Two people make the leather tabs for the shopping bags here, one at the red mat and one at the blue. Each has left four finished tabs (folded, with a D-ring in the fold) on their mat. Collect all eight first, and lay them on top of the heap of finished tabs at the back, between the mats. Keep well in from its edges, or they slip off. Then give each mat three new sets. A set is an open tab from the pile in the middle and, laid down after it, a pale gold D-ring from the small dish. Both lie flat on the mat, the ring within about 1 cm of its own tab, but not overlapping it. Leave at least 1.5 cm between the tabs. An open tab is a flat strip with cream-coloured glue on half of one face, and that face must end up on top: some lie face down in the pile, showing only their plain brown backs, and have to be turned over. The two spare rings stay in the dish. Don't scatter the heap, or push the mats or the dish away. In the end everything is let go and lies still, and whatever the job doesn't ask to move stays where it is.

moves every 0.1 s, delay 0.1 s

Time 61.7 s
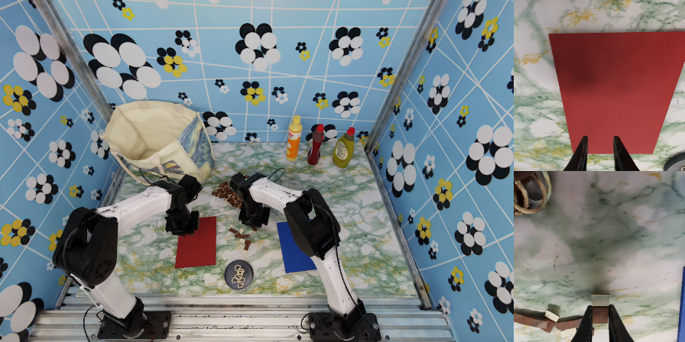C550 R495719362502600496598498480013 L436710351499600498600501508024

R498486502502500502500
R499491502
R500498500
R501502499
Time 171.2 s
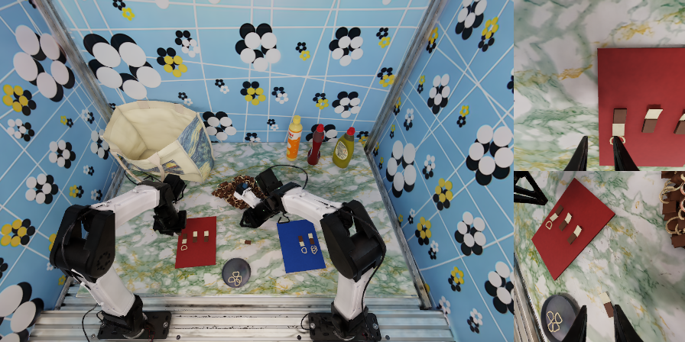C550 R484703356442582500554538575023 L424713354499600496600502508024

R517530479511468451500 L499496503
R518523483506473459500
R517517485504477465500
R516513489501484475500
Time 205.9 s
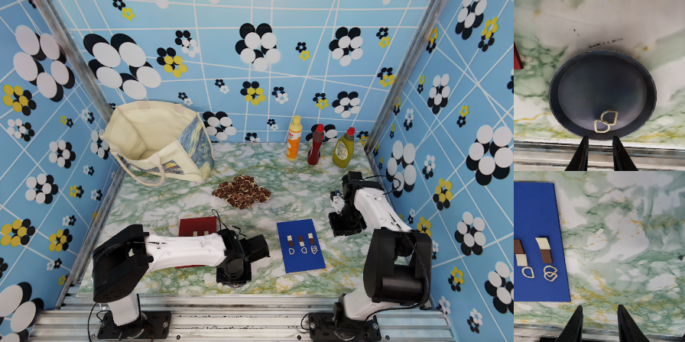C550 R566702346499600499599501511031 L478716314498600498600502505023

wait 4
L500503500500501500500
L501507500500502500500
L500510501500503500500
L501511501500504500500
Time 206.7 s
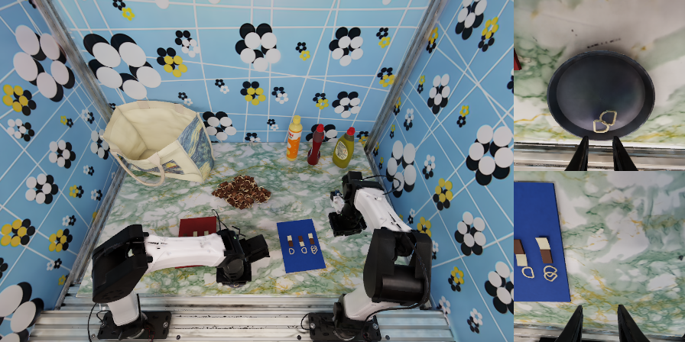C550 R566702346499600499599501511031 L479716314499600499600501504023

L500510501
L500508501
L500508500
L499507500
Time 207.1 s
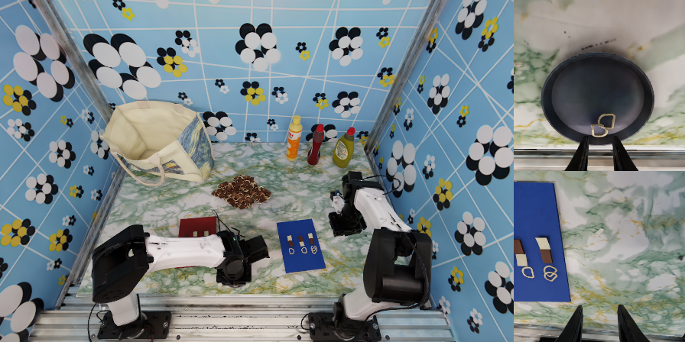C550 R566702346499600499599501511031 L479717314500600499600500501023

L499507500
L498507500
L498507500
L498504500
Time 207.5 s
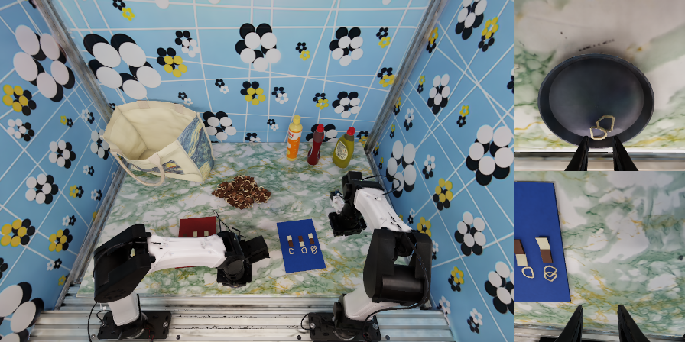C550 R566702346499600499599501511031 L479718314500600499600500501023

L499504500
L499505500
L500507500
L500508500
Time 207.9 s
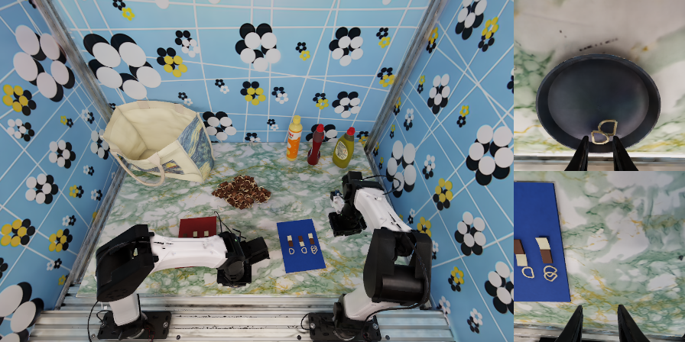C550 R566702346499600499599501511031 L479720314499600499600501500023

L501505501
L501502501
hold
hold
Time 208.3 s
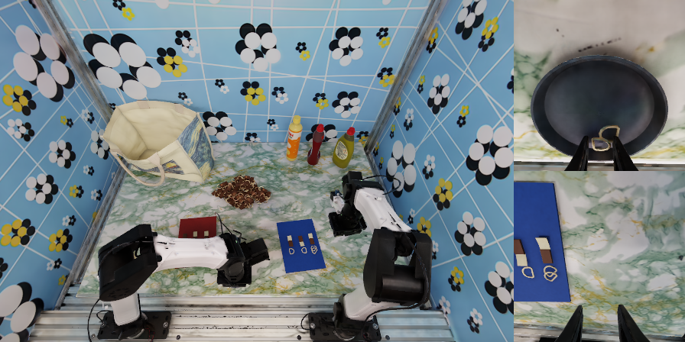C550 R566702346499600499599501511031 L479721314499600499600501500023

hold
L500500501500499500488
L500500500500499500488
L499500500500499500493
L499500500500500500495
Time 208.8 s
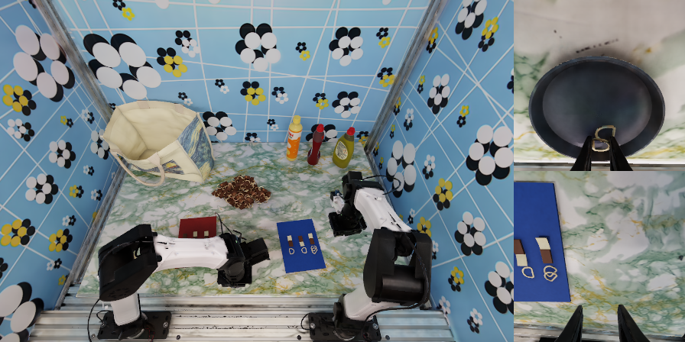C550 R566702346499600499599501511031 L479721314499600499600501500016

L499500500500500500495
L499500499500500500495
L499493499500500500505
L499485499
L499478500
L499471500
L503472501
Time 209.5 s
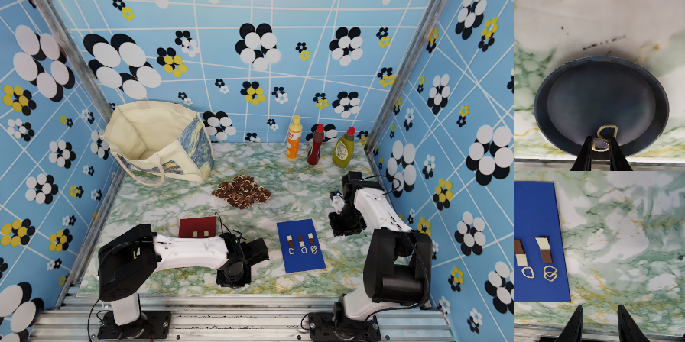C550 R566702346499600499599501511031 L478721313497600498600503500016

L504477501
L503484501
L502487501
L504487502
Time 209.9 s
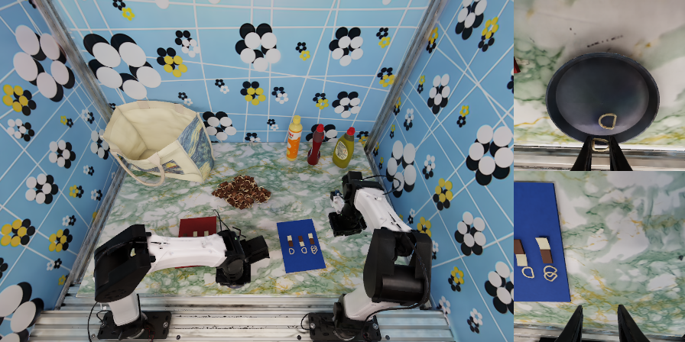C550 R566702346499600499599501511031 L478717313497600498600503500016

L504487502
L505488502
L504491501
L502496501
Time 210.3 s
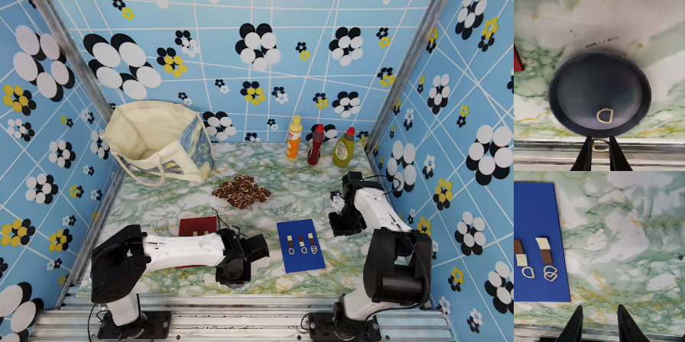C550 R566702346499600499599501511031 L479715314499600499600501500016

hold
hold
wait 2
R493504497502500500500 L494501506500499500500
R486508494504499501500 L489500513500498500500
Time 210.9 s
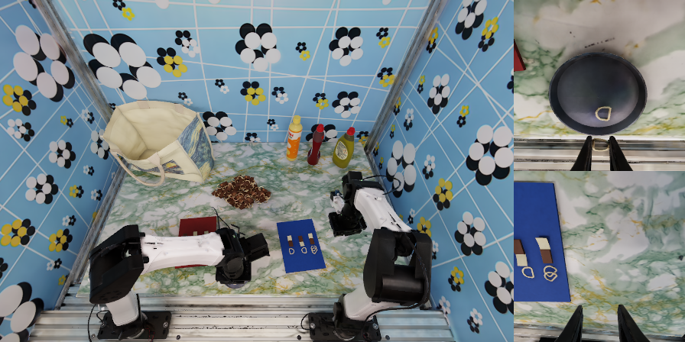C550 R566702346499600499599501511031 L479714314499600499600501500016

R472517488508498502500 L474500527500497500500
R460525483510497503500 L460500541500496501500
R456529484512498503500 L448502550499496501500
R457529489513499503500 L444503554499497501500
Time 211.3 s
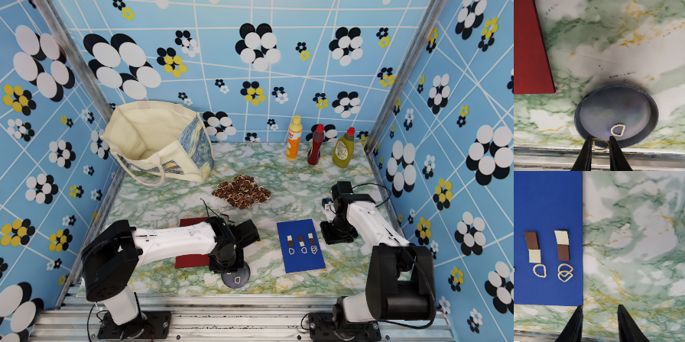C550 R557707340498600505599501516031 L471713324500600499600500508016

R471523498511502503500 L446507550499499501500
R483517503509504502500 L451510544499501501500
R493510508507505501500 L465515530499503501500
R497508506504503501500 L477519520499504500500
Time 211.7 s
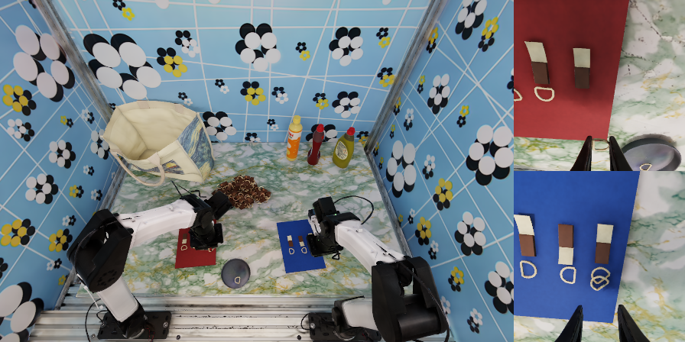C550 R548714337496599513598502518031 L455713342500600500599500517016

R499506503 L489523509498505501500
R501505501 L494525502498504501500
R501506498 L497523499498503501500
R501506497 L497520499
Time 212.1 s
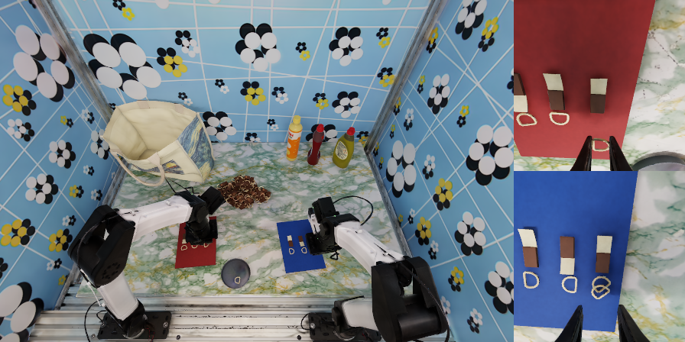C550 R547714339495598517599502516031 L451716346500600500599500515016

R501506497 L497517499
R501505497 L497516499
R501504498 L497515498
R501503499 L497514498
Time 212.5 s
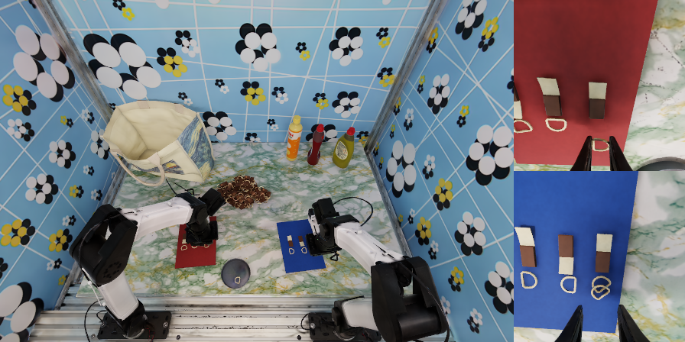C550 R547715338495598517599502516031 L451717346500600500599500514016

R501502499 L496513497
L496513497
L496513497
L496513497
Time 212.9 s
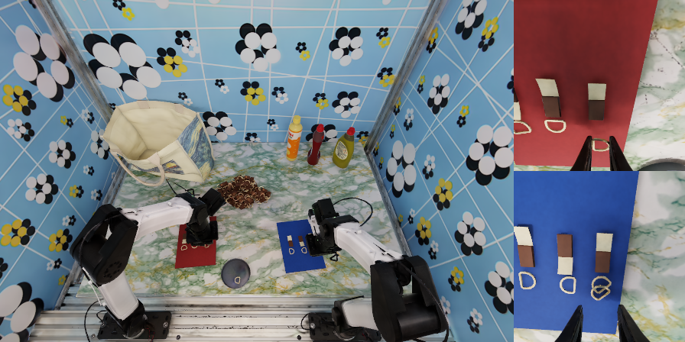C550 R547715338495599516599502516031 L451718346500600500599500514016

L496510498
L498505499
hold
hold
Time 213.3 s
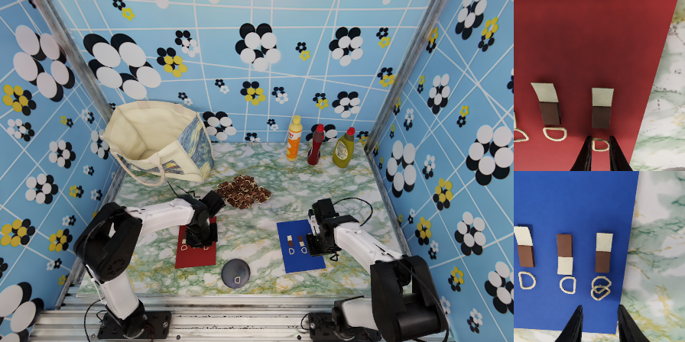C550 R547716338495599516599502516031 L450721345499600499599501513016

hold
hold
hold
R500503500 L500500499499500500516
R500506501 L500500499499500500516
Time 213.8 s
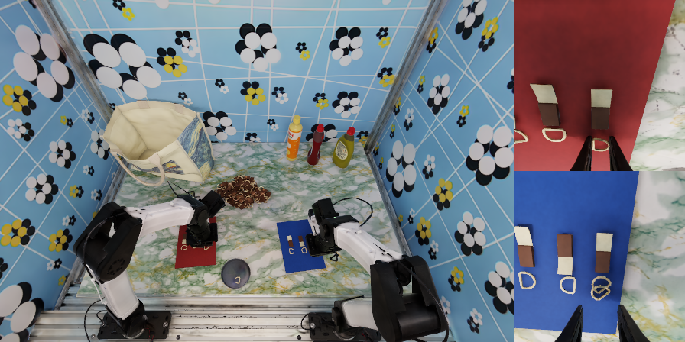C550 R547716338495599516599502516031 L450721345499600499599501513019

R501508502500499501500 L500495499499500500510
R501508505 L500489500
R500505505 L491480501
R499502505 L484471504501501499500
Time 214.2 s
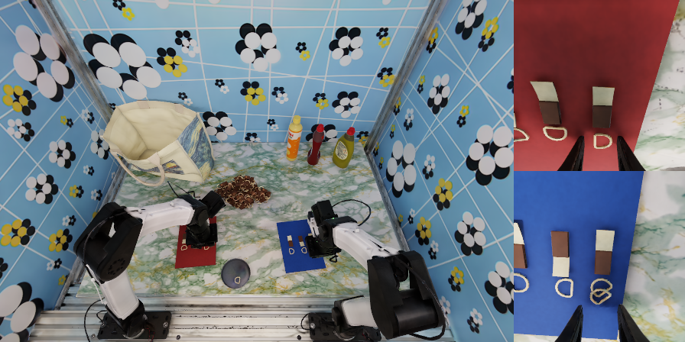C550 R547718338495599514599502516031 L450721345498600497599502513031

R500500505 L466465508
R500499504 L453462510503503498500
R500500503 L439464510502504499500
R500500502 L431470506500507500500
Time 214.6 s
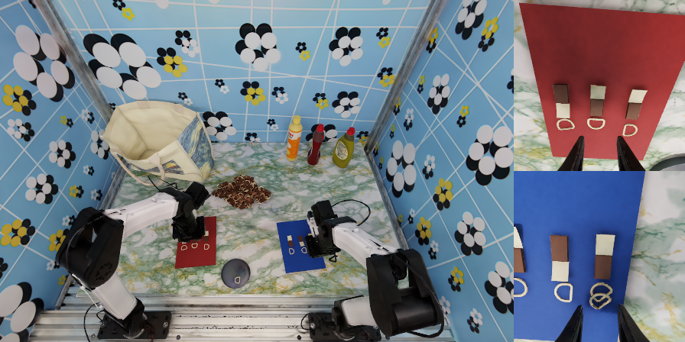C550 R547719338495599515599502516031 L438713349500600499599500516031

L433475502499509501500
L438476501499510500500
R499503501 L455479500499510500500
R499505501 L469480503501510500500
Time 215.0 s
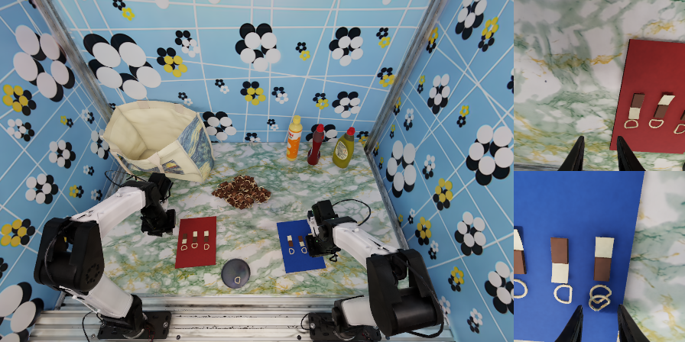C550 R547719339495599516599503517031 L415707351499600497599501516031

R499507501 L487483504502509500500
R499507501 L495486503503506500500
R499504502 L499488503503504500500
R499502502 L500488504503502500500
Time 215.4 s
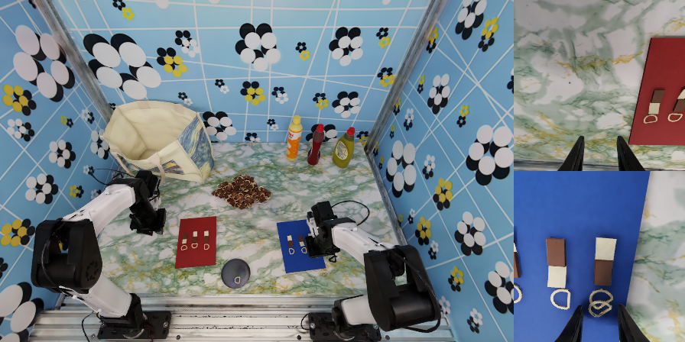C550 R547721339494599515598503517031 L410705351499600495600501509031

R499500502 L500488504504501500500
R499500502 L500488505504501500500
R499500502 L500489504504500500500
R499500502 L500493503
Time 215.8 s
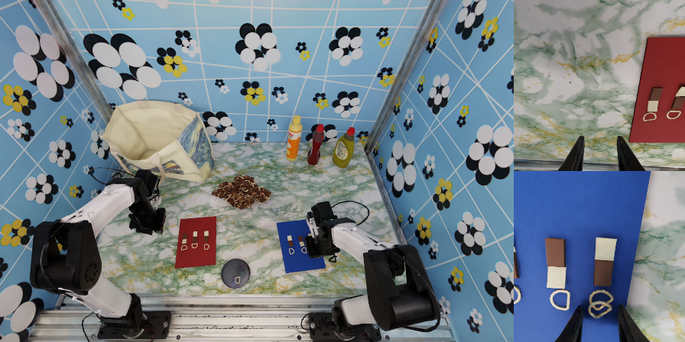C550 R547721339494599515598503517031 L410704351499600497600501508031

R499500502 L500497501
R500500502
hold
R499500502
R499500502
hold
R500500502500500500480
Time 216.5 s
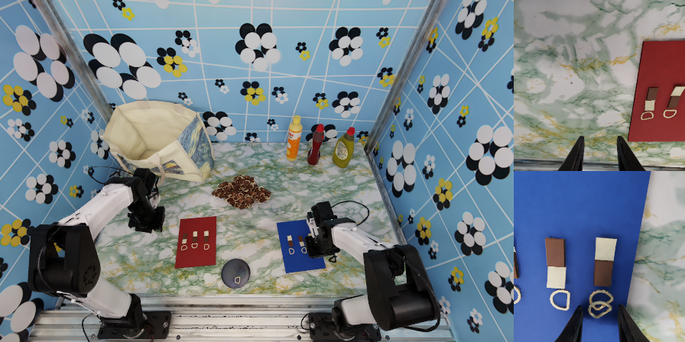C550 R547721339494599515598503517031 L410702352499600498600501508031

R500500502500500500480
R497500501500500502489
R496500501500500502492
R496500500500499502492
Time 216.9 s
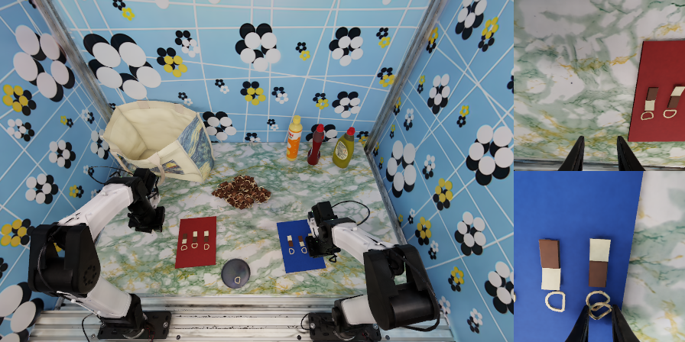C550 R548721339496599516599501516020 L410702352499600498600501508031

R496500500500499502492
R496492500
R496485500
R496477499
R497470499
R499475498
R500484496
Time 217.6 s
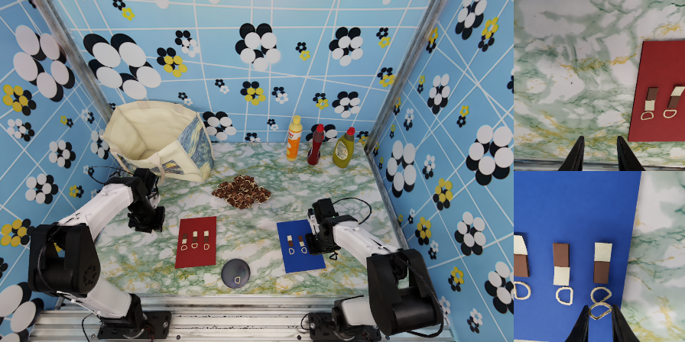C550 R547717341494598518599503517020 L410702352499600498600501508031

R500492493497500499490
R500493494
R500492496
R501492498
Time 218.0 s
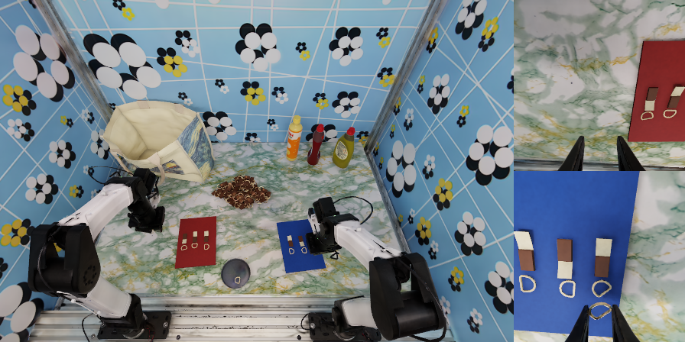C550 R547715339494599516599503517020 L410702352499600498600501508031

R501493499
R501495499
R501497499
hold
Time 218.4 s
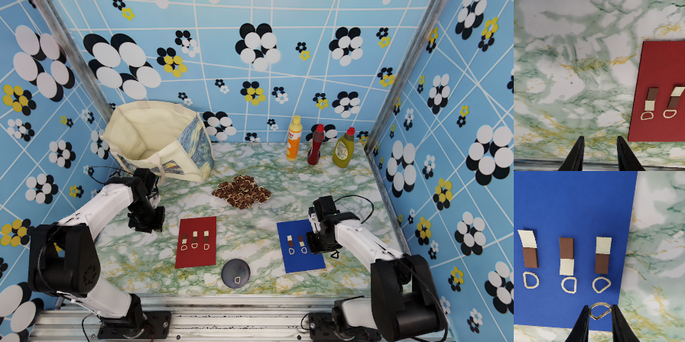C550 R547714339494599516599503517020 L410702352499600498600501508031

hold
hold
hold
R493499500500499500490
R486499498500498500490
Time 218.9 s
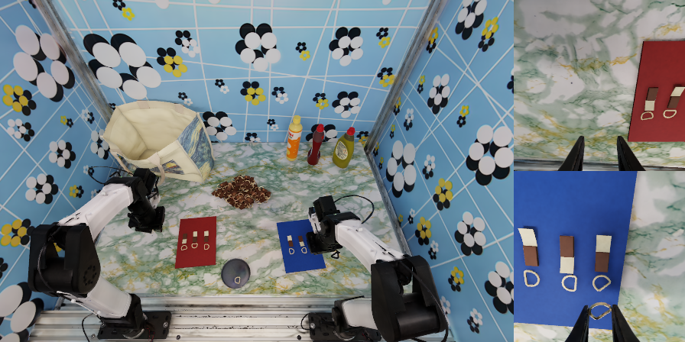C550 R547714339494599515599503517020 L410702352499600498600501508031

R468499494498495499490
R455500490497493498490
R439501486495492496490
R431504483494492495490
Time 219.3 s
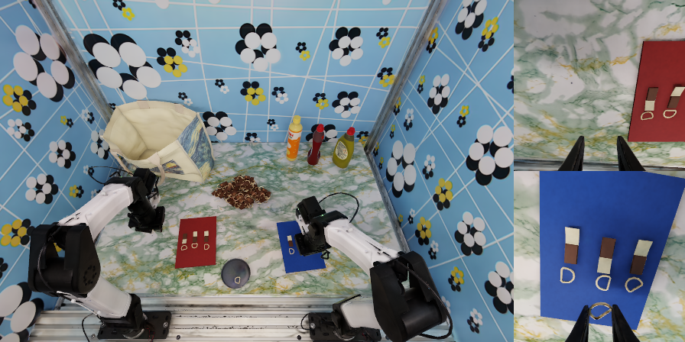C550 R535712337492599514596504527020 L410702352499600498600501508031

R424505480493493494490
R421505479493493494490
R423505480493494493490
R426505481493494493490
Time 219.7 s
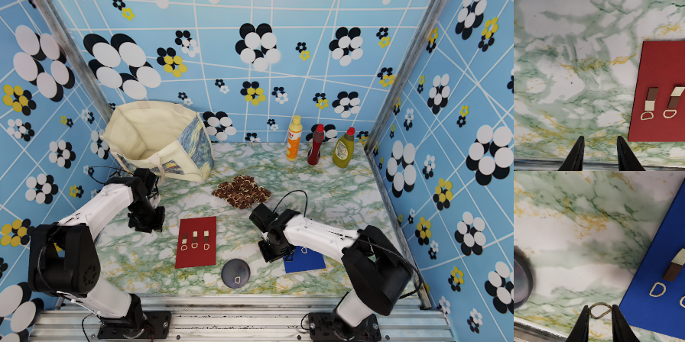C550 R506712332493600507591503542020 L410702352499600498600501508031

R439509482494495493490
R449513482494495493490
R469519485494496493490
R482523488494498494490
